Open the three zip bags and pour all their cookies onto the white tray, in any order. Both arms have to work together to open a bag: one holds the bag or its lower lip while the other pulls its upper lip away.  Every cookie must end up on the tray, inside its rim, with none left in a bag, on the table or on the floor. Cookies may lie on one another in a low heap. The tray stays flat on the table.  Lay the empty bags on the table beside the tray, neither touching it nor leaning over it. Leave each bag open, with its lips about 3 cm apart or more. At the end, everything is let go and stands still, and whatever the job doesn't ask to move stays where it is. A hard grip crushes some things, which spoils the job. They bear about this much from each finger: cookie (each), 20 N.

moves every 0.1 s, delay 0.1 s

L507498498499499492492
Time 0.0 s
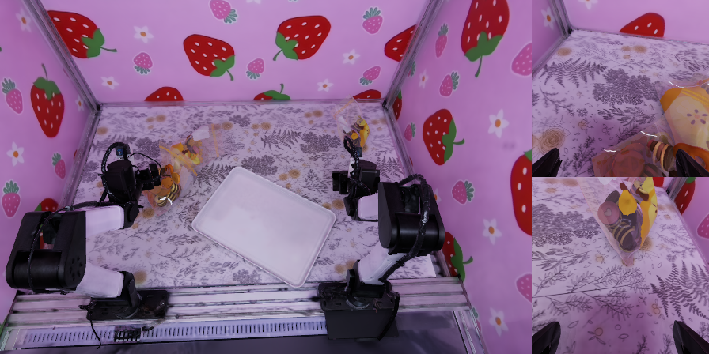C557 R579716394517554582598481493094 L406704389480545587597499522093

L513495496499499484492
L519491495499498477488
L523484497501497473492
L525482499501497471488
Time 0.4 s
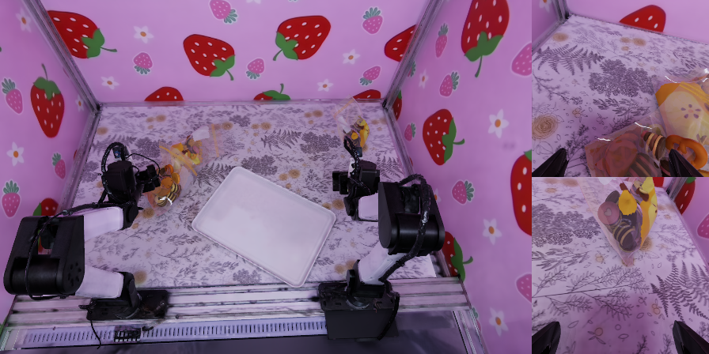C557 R579716394517554582598481493094 L408705387484550585596487525080

L525483499500497470492
L525484498500497470488
L526484497500497470492
L527483497500498470488
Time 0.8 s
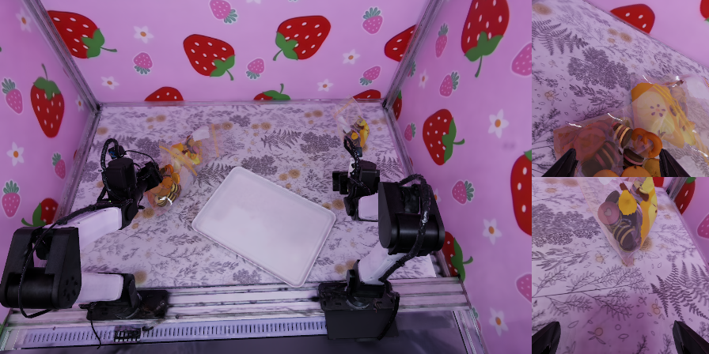C557 R579716394517554582598481493094 L415703385496553585587459529063

L526482498500498470492
L526480499501497470488
L526479499501497469492
L525479499501497471488
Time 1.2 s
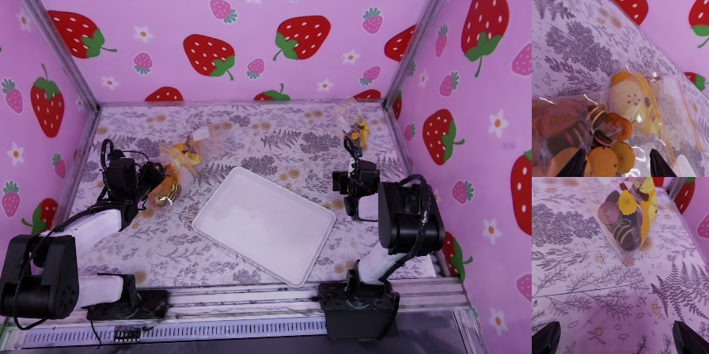C557 R579716394517554582598481493094 L422701384508553584571438533048

L522480499501498474492
L520482499501498478500
L514484500502499484500
L512485500502499487492
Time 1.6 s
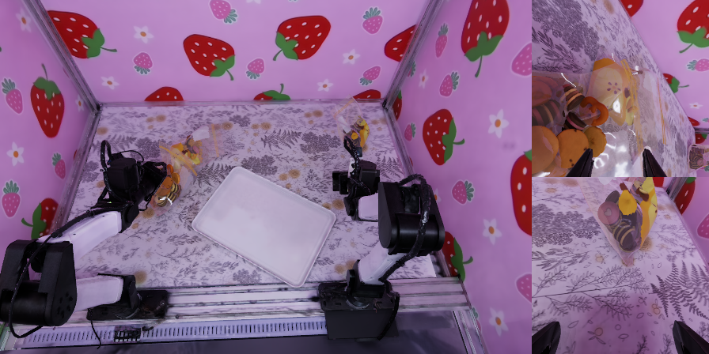C557 R579716394517554582598481493094 L427698383517551584555424535040

L511486500502500487492
L513486500502500487500
L513486499503500487500
L513485499503500487500
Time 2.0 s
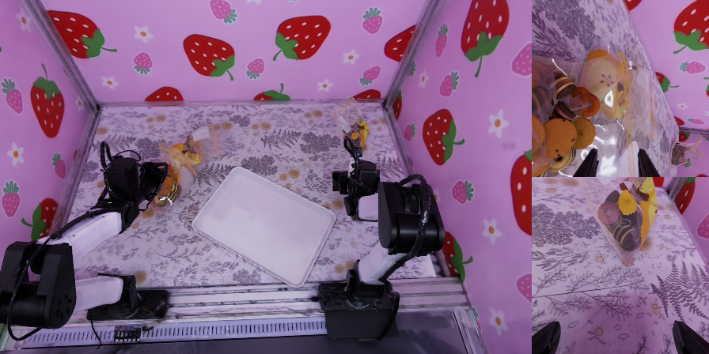C557 R579716394517554582598481493094 L430698383521550584546419537032

L510486500504500490500
L507488501504500494500
L505490501503501496500
L504491500503501498500
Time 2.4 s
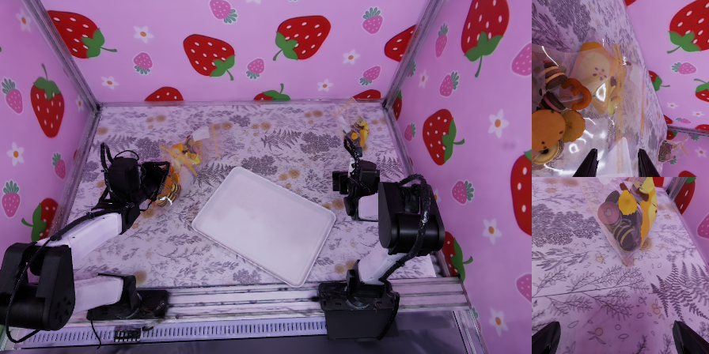C557 R579716394517554582598481493094 L431696383523548585540416537032

L504491500503501498500
L503491501503501499500
L503492501503501499500
L502494501
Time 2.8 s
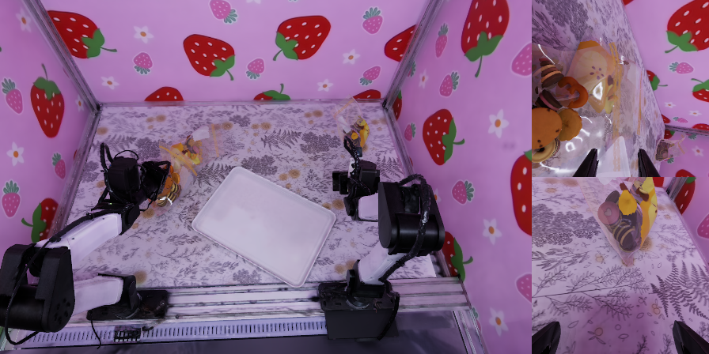C557 R579716394517554582598481493094 L432695383524547585539415536032

L501496501
L501498500
hold
hold
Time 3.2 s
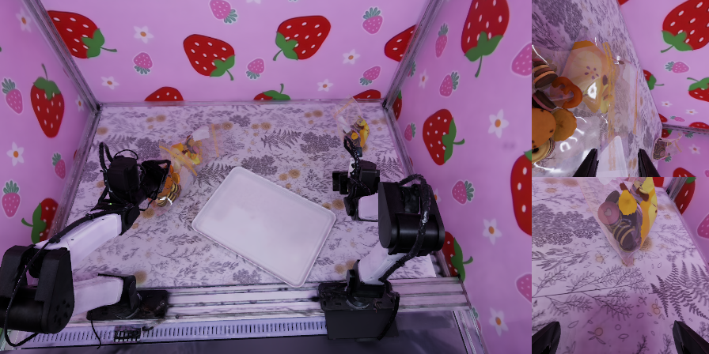C557 R579716394517554582598481493094 L432694383525545586539414534032

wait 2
L505508510501500500500
L509514518
L510517521501501500500
L508514522
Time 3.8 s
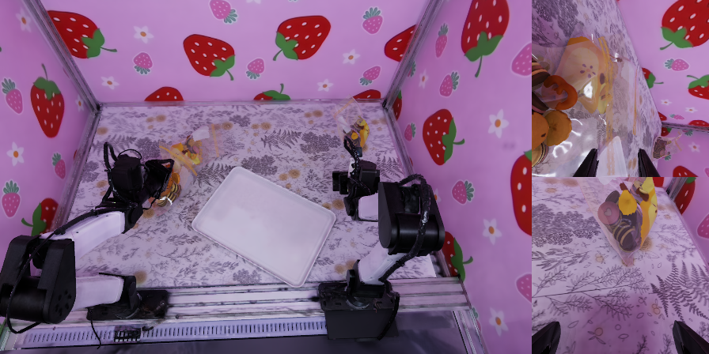C557 R579716394517554582598481493094 L435697385527546585539414534032

L505503523504499499500
L506498523505499499500
L504496522505499499500
L503495520504499500500
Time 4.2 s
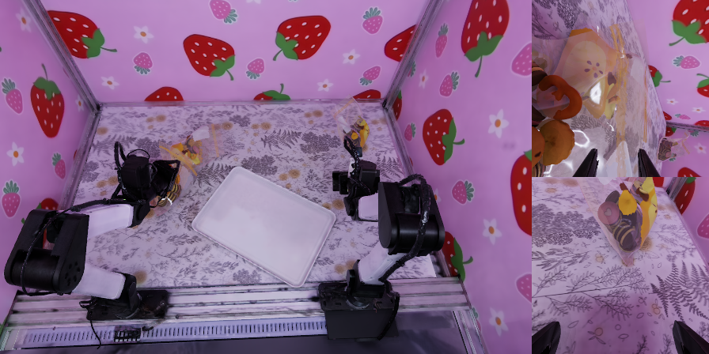C557 R579716394517554582598481493094 L437702390528546584539414533032

L502496518503499500500
L502498517503499500500
L502500516
L502502515
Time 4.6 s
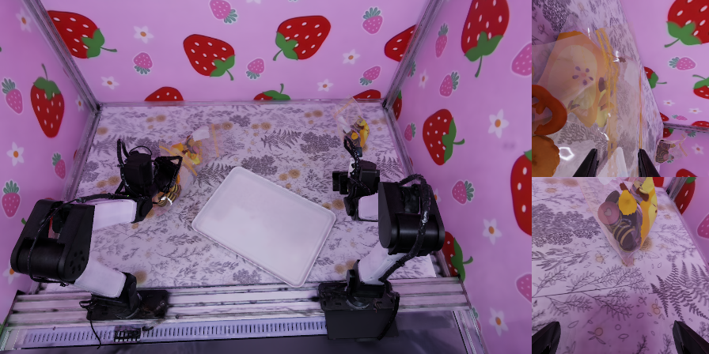C557 R579716394517554582598481493094 L438703393529544585539413532032

L501499513
L500497511
L499497509
L499498508
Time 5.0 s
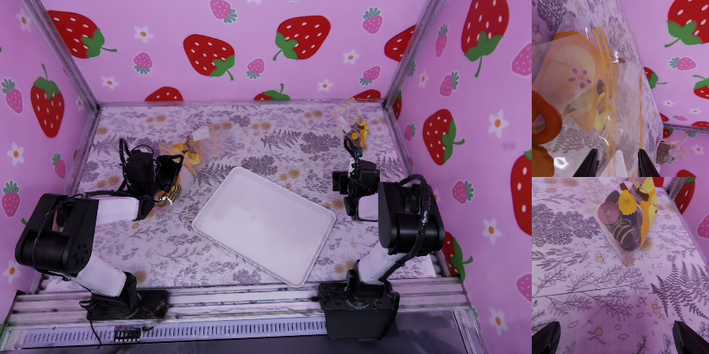C557 R579716394517554582598481493094 L438703395529543585539413531032

L499499508
L499500506
L499500503
hold
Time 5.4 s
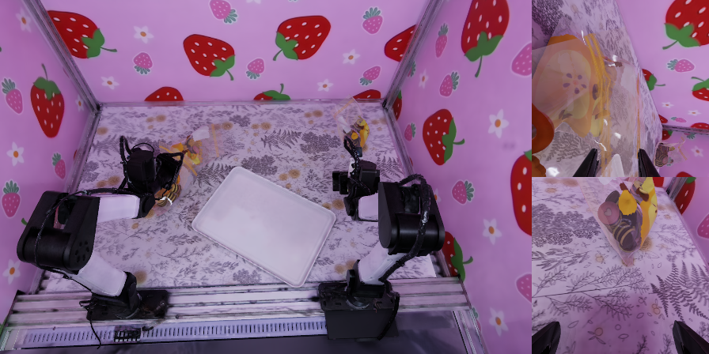C557 R579716394517554582598481493094 L438702396528543586539413531032

hold
hold
L500501500499499500467
L500501500499500500467
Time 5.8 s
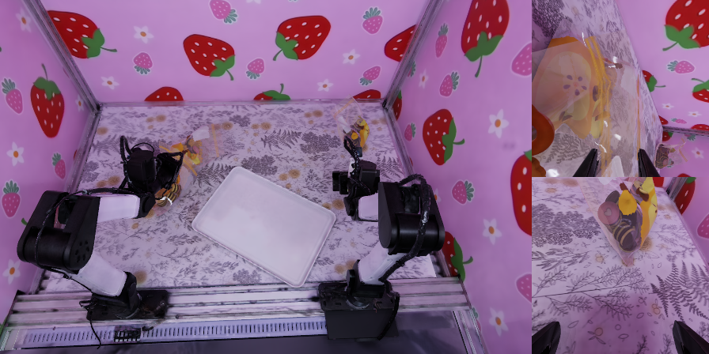C557 R579716394517554582598481493094 L438702397527543586539413531012

L500501500499500500488
hold
hold
hold
R486496496502498496500 L501490500
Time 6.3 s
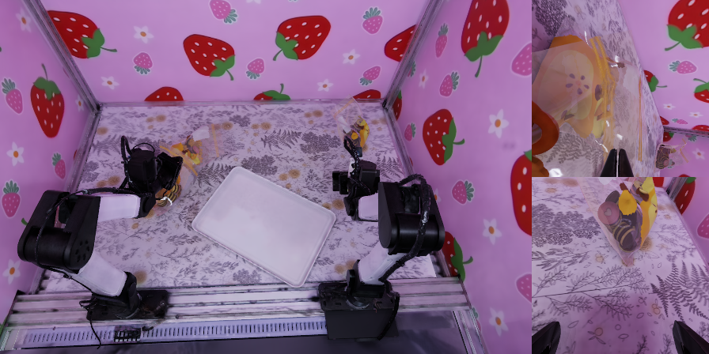C557 R579716394517554582598481493094 L438703396527544586539413532002

R472492491503495491500 L503483500
R462488487505493487500 L505475500501501501499
R475485492506496490500 L505475499
R479481494508498489500 L516472500503503502499
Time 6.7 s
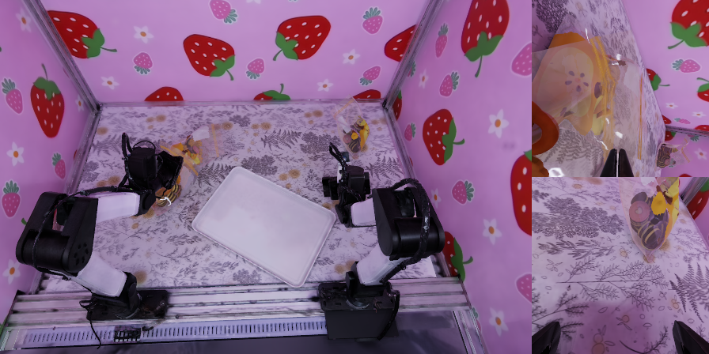C557 R569716390513553584597474501094 L439701396528546584539415534002

R477481493508498487500 L527473499502505503499
R467481489508496485500 L536473499501507505499
R478483492507498489500 L526476499502505504499
R482483493507499489500 L524476499502505504499
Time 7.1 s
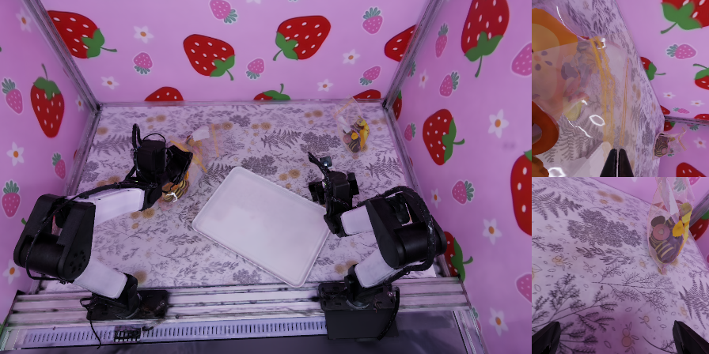C557 R558713387512547588593463507094 L449696397533548582543416532002

R480482491508499488500 L526478498501505505499
R469482488508497486500 L532475499501506506499
R478484491507498489500 L528477499502506505499
R481483492507500489500 L527482499501505506499
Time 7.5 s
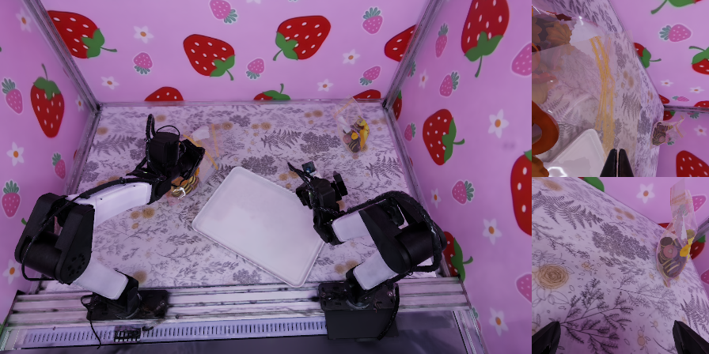C557 R546709383509539591586451512094 L461689397538549579548417528002

R479483491507500488500 L527489499499505507499
R469482488508497486500 L533489499498506509499
R477484492507499489500 L527491499499506507499
R479484494507500489500 L527493498499506507499
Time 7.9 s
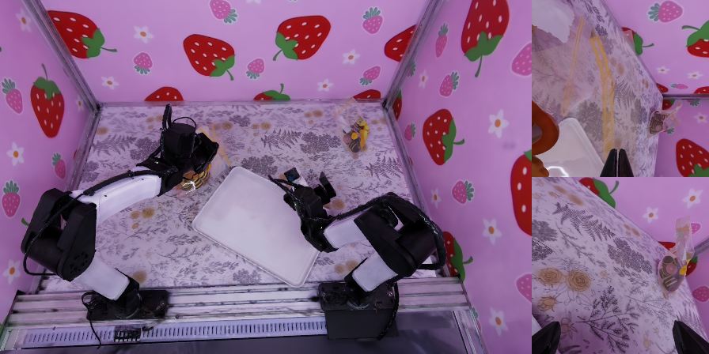C557 R537706379507533594579441514094 L472684397542552575554420526002

R475483494507499488500 L528495499498506508499
R465482491508497487500 L535495500498507508499
R475485494506499490500 L528494499499506506499
R477485495506500490500 L528496497499506506499
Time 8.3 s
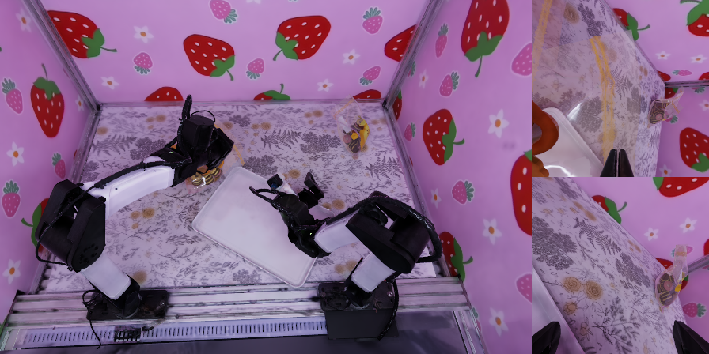C557 R528703376505527596572432515094 L482683397544556571559423524002

R474484493507499488500 L529498498499506508499
R464484490507496486500 L537498500499507508499
R474487493506498489500 L528499498500506507499
R476485493506499490500 L528500497499506507499
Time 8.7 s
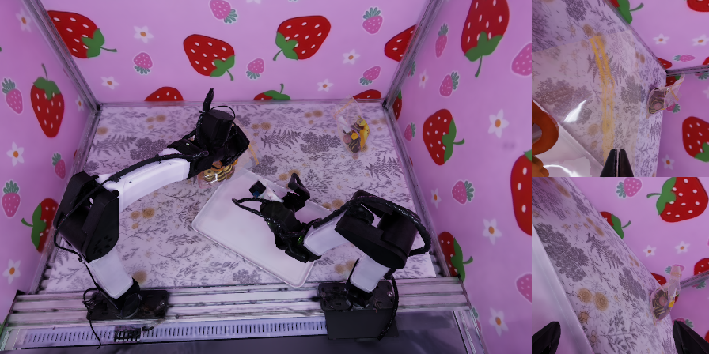C557 R518700372502521598563424516094 L493681397547559566564426521002

R473485492507498489500 L528501498499506508499
R463484489507496487500 L536500501499507508499
R472487492505498490500 L528501499500506507499
R473486493506498490500 L528503496499506507499
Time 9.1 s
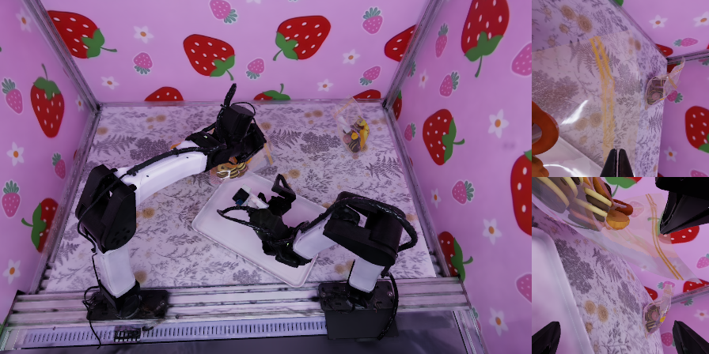C557 R506697369497515599552416515094 L506681397549562561569429517002

R471486492506498489500 L529503497498506508499
R465487489506496487500 L534501499499507508499
R472488491505497489500 L528502497500506507499
R477488493505498491500 L512505495499504506499
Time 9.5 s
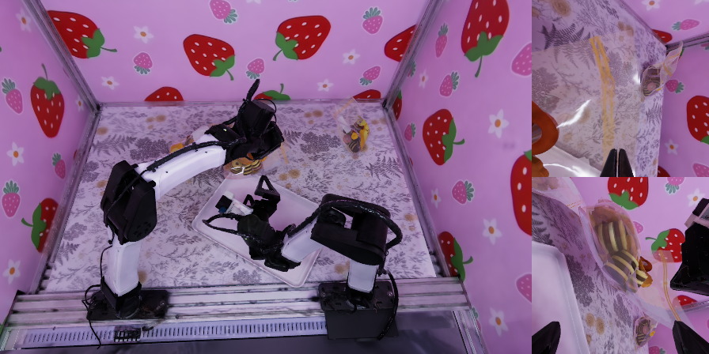C557 R498694366493511599543411513094 L516680398551565557572432514002

R481490494504499491500 L499506497499501506499
R480492494504498492500 L495504500500500504499
R482493494503498493500 L496502502501500503499
R485494495503499495500 L497501503502500503499
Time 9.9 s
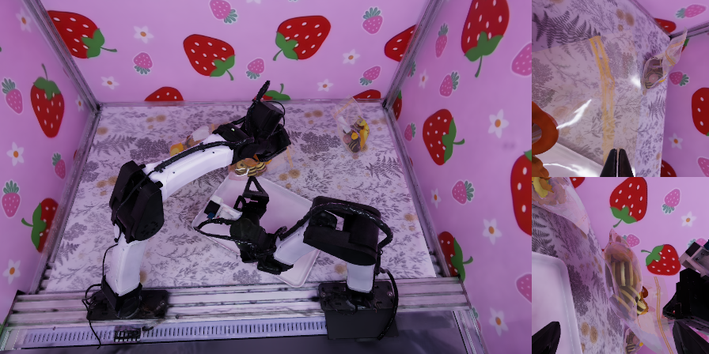C557 R491691363490507599534407510094 L519681396550568554574434514002

R487495496502500496500 L497501503502500502499
R488495496502500496500 L497500503
R489496497502500497500 L498500503
R490497496502499497500 L498500503
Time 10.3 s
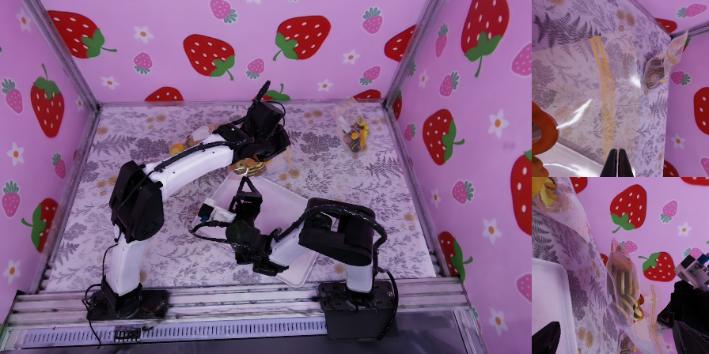C557 R487690362488506599530405509094 L519682396549568554575435513002

R490497496501499497500 L499500502
R492497497
R493497498
R496499499
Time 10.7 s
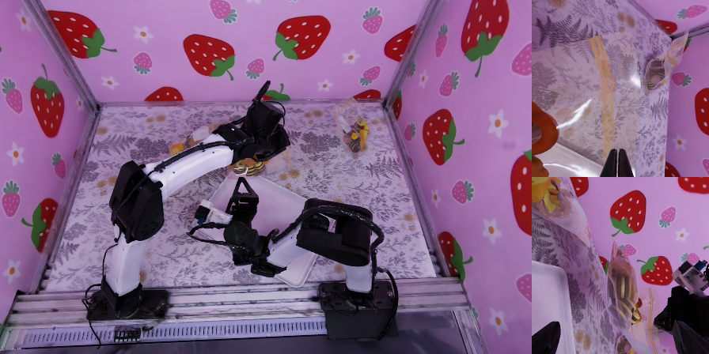C557 R486689362487505599529405508094 L518682396549568555576436512002

R496500499
R497500499
R497500499
R497501499
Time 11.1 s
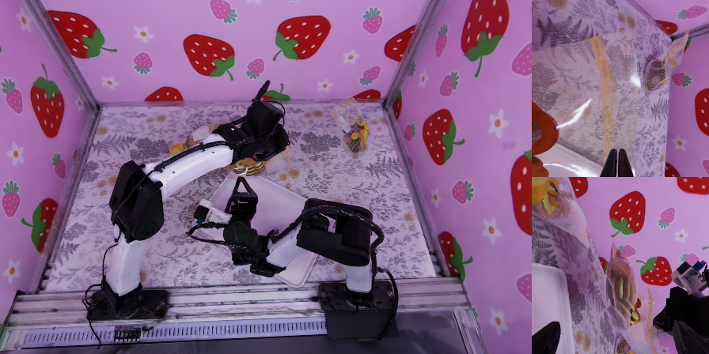C557 R485689362487505599529405508094 L518682396549568555576436512002

R498502499
R500502500
R501502500
hold
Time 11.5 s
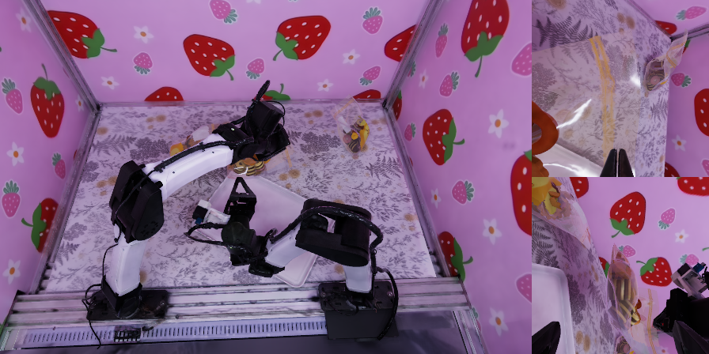C557 R485689361488505599528404508094 L518681396549568555575436512002

hold
R501503515501500500500
R502506529
R501505534502499501500
R499500540502499502500
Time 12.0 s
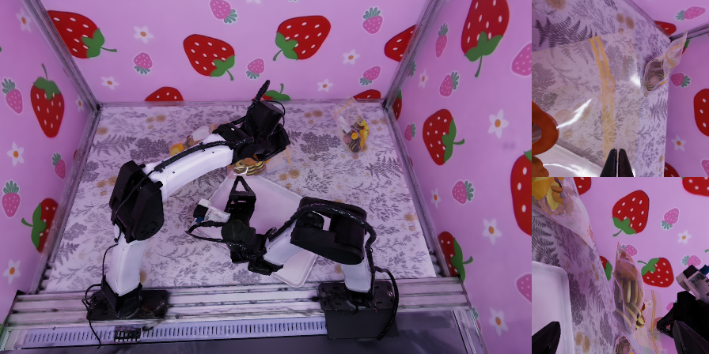C557 R486693367490506599524403508094 L518681396549567555575435512002

R494495541503497504500
R491493540503496504500
R492494537502496503500
R492495530501496503500
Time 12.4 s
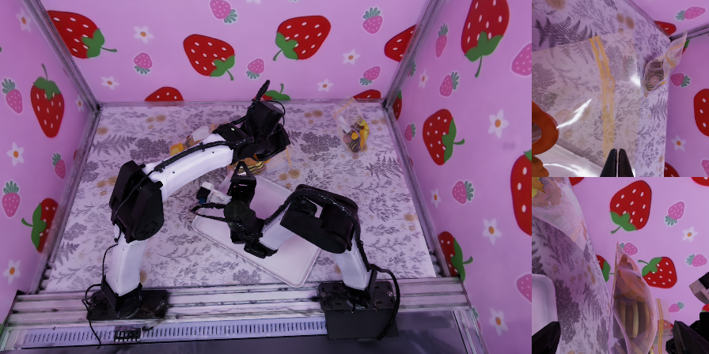C557 R485693380491504600526404507094 L518681396549567555575435512002

R492496526501496503500
R494498517501496501500
R496501509500497500500
R497501503
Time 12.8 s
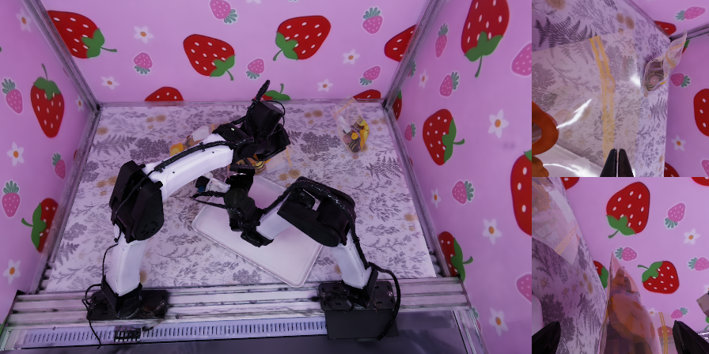C557 R483692386490503599528404506094 L518681396549567555575435512002

R497499502
R498499503500498501460
R498498503500498501460
R499498502500498501460
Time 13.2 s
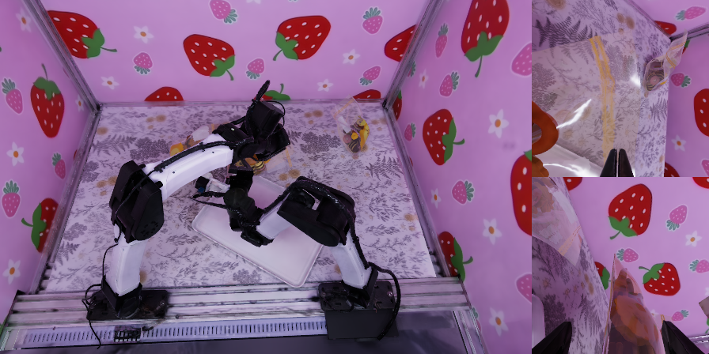C557 R483691386489503599528404506055 L518683396548568555576436513002

R499502501500498500460 L501495500
R500503500499499499460 L502493499
R500504500499499499460 L502492499
R500504500499499499460 L502492499
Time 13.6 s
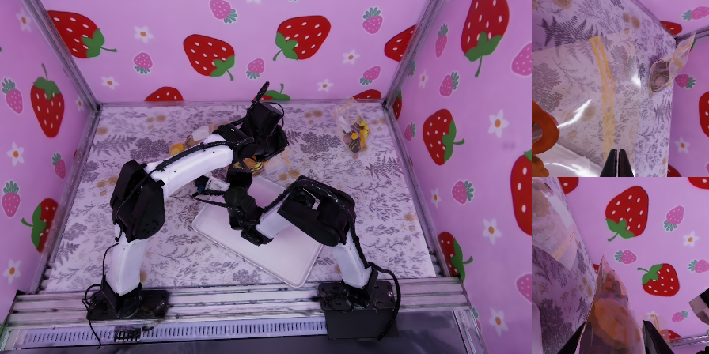C557 R483691386488503599529404506043 L517684397547569555576437514002

R500503500499499499460 L502492499
R500504500 L499487499501501495499
R500504500 L495481499502501490499
R501503499 L496481499502501490499
R501501499 L495476497503501488499
R503498500 L495472496503502489499
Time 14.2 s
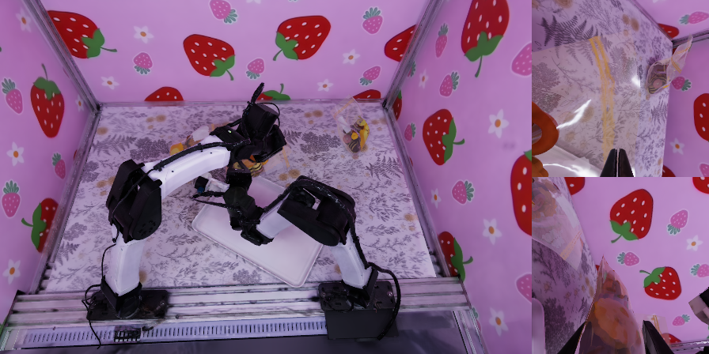C557 R482693386486505599525403508043 L516684398550567555572432516002

R503497500501502503490 L495469496504502488499
R504495502501503505490 L497469497504503490499
R505495503501503506490 L498468497505502489499
R506495503501504507490 L498466497505502488499
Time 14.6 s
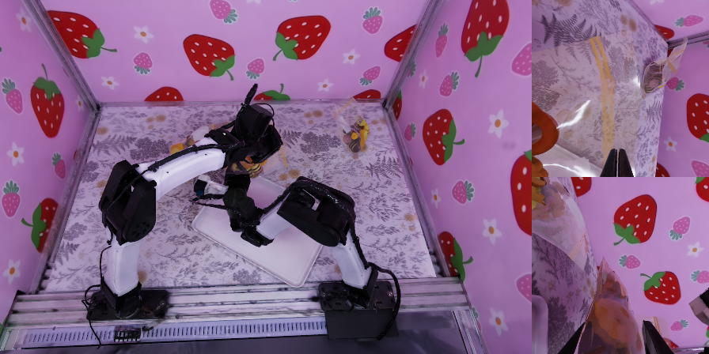C557 R481693385484505599521403509043 L515684397553564555569429516002

R506494503501503507490 L497463497505502487499
R506494503502503507490 L496461498505502486499
R506494504502504507490 L496461499505501486499
R507494504502504507490 L497462499504501487499
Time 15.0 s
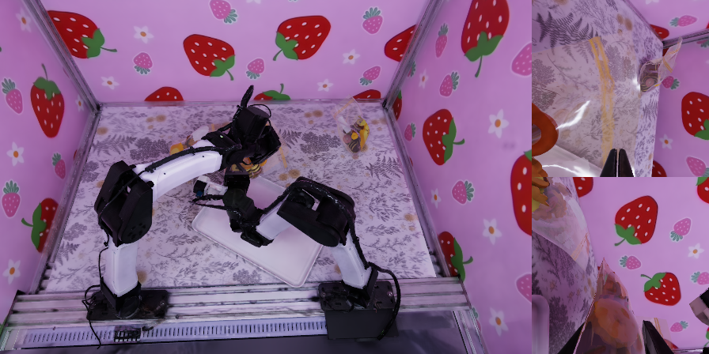C557 R480694385483506598520402509043 L514683396556561556566426515002

R507494504501504508490 L497463499504501489499
R507494504501504508490 L498464499504501490499
R507494504501504508490 L498464499504501490498
R507494504501504508490 L497464500504501490499
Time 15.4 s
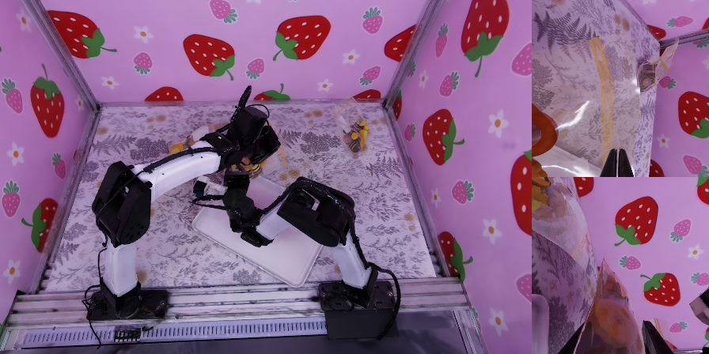C557 R480694385483506598520402509043 L514683396557560556565425514002

R507494504501504508490 L498465500504501491499
R507495504501504507490 L498469501503500492499
R507498503500504505490 L499475502503499494499
R508501503499504504490 L500480502503498495499
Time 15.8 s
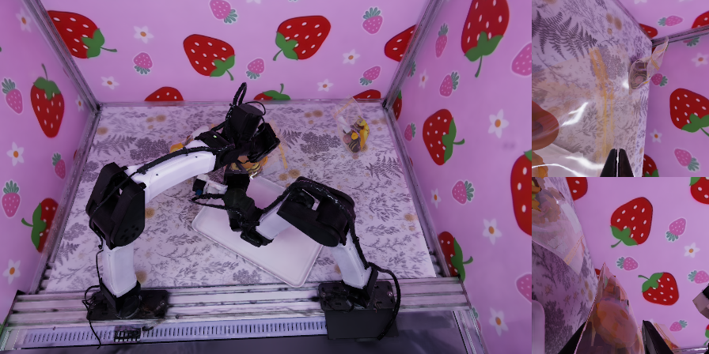C557 R480691385483503599524403507042 L513678396561557555562422512002

R508504503499504503490 L501484502502498496499
R509505503498504502490 L501487502502498496499
R509507503498504502490 L502488502501498497499
R509508502497504501490 L502490503501498497499
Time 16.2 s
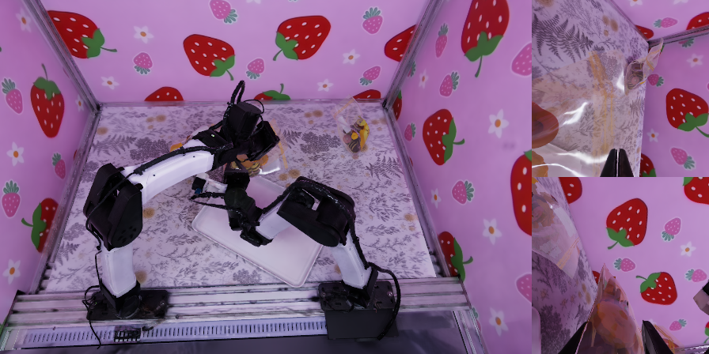C557 R480690385483501599527404506042 L513676395561556556561422511002

R509509502497504500490 L502492502501499497499
R509510502497504500490 L502492502501499497499
R509510503497504500490 L502493502
R508511502497504500490 L502494502
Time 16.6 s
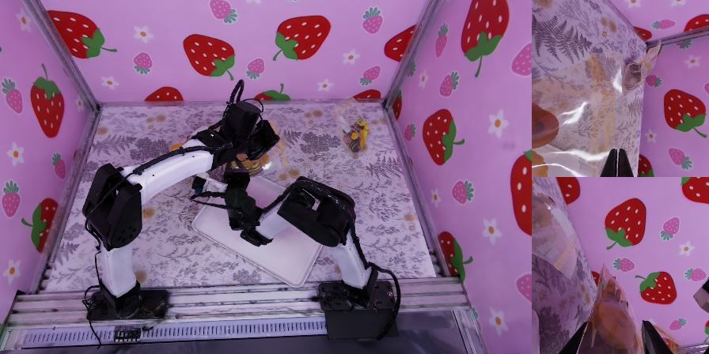C557 R480689385483500599528404505042 L513675396561555557560421512002

R508511502496504499490 L502496501
R508512502496503498490 L502498500
R507513502496503497490 L502499500
R507514501496503496490 L502500499
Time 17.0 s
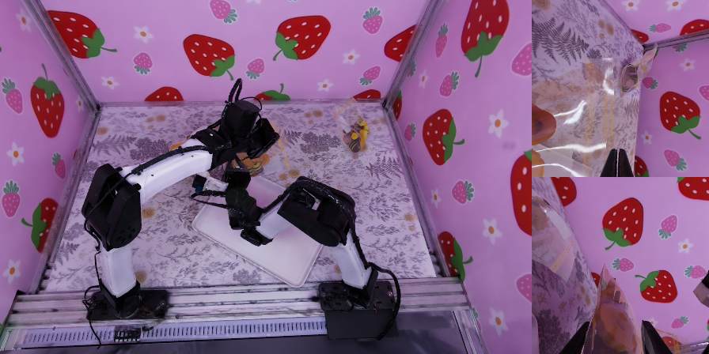C557 R480688386483499599532405505041 L513674397562553558558419512002

R507515501496503494490 L501502499
R507516501495503493490 L501502499
R507516501495503493490 L501502499
R507516501495503493490 L501502499
R506516501495503493490 L500502500
R506516501495503493490 L500503500
R506517501495503493490 L500503500
R506517501495503493490 L500504500
R506517500495503492490 L500504500
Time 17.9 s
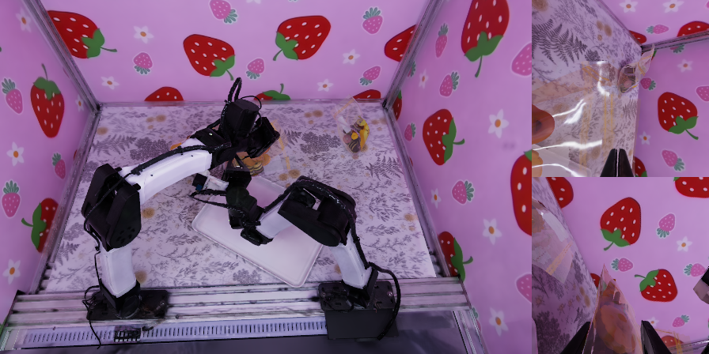C557 R480687386484498599534406504040 L513673397562553558558419512002

R506518500495503492490 L500504500
R506518500495503492490 L500504500
R506518500495503492532 L500504500
R506518500495503492532 L500504500
R506518500495503491528 L499505500
R500517497496500487500 L497519498497500505499
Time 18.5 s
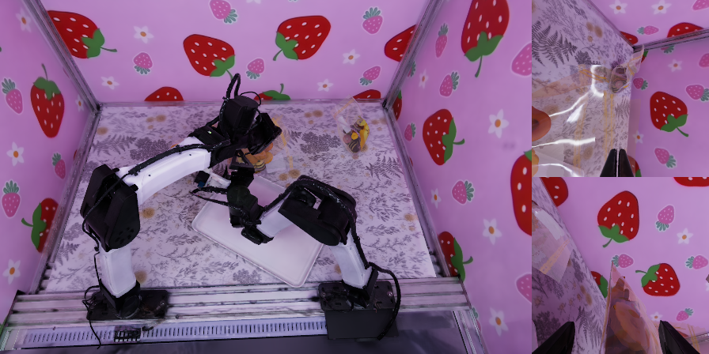C557 R482687387486498599539408504071 L514669397565549559555417509002

R499518497496500485500 L496522498497499506499
R499517497496500486500 L496522498497499506499
R499516497496500487500 L495521498497499506499
R500514482496499489500 L496520499497499506499
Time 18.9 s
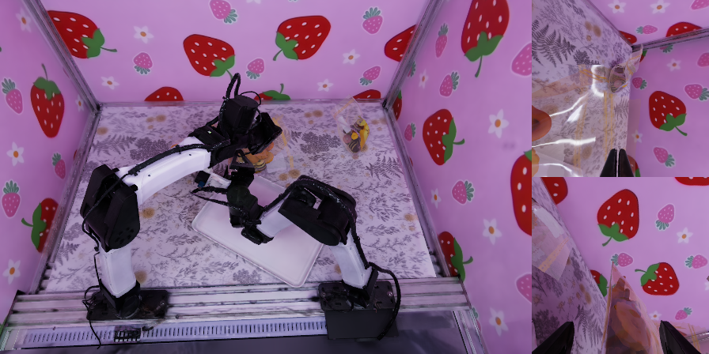C557 R483688387487499599537407504071 L514669397565549558555417509002

R502511468497499492500 L497517499498500505499
R505506457498500495500 L498512501499499503499
R504499467 L497504507
R501493465 L495498514504498500498
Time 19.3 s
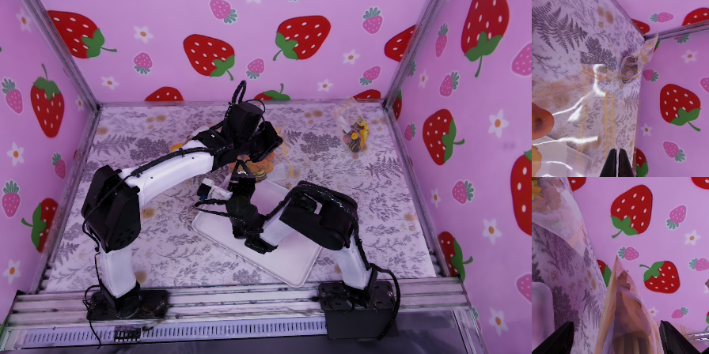C557 R486695377489506599523403509072 L515674393563556554559420513003

R498486463503498506500 L498497511503498499498
R498482455504497508500 L502498505
R493472467505497513500 L506502497
R492469468506497516500 L507504494498503499498
